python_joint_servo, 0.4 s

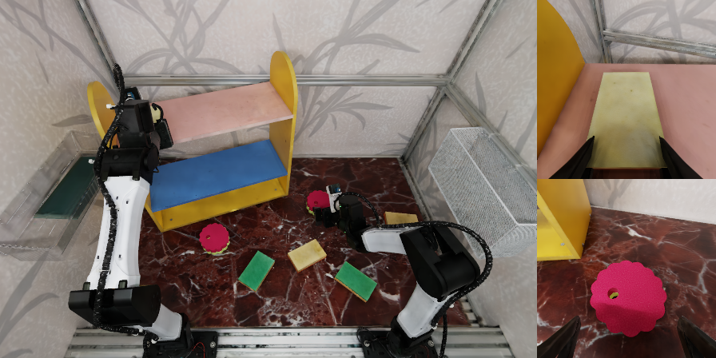R joints 20 102 42 28 4 2, 429 -158 67, 82 23 -53, 27 -96 0, 93. L joints 3 88 109 -45 -16 -7, 432 374 427, 86 32 -40, 35 -94 -1, 58. Camera -116 60 879, 64 0 -77, 0 -100 0
right.servo_j([0.356, 1.778, 0.733, 0.487, 0.076, 0.040])
right.gripper.move(0.093)
left.servo_j([0.053, 1.537, 1.899, -0.787, -0.282, -0.120])
left.gripper.move(0.058)

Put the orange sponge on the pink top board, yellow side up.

right.servo_j([0.357, 1.792, 0.734, 0.517, 0.086, 0.046])
right.gripper.move(0.094)
left.servo_j([0.059, 1.522, 1.868, -0.769, -0.273, -0.111])
left.gripper.move(0.045)
